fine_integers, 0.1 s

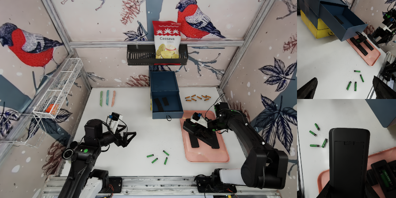R 245 -212 151, 11 64 -76, 93 -33 -14, 48. L 211 160 231, 52 -76 -40, -64 -65 41, 90. Camera -116 53 880, 64 1 -77, 0 -100 -1
24545,-21239,15133,-21237,-14233,-6411,4806,21101,15974,23091,20851,-5432,10655,8980

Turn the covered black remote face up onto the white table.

24411,-17923,19462,-19929,-11709,-7693,2964,20043,13438,24056,19207,-4727,10167,8982
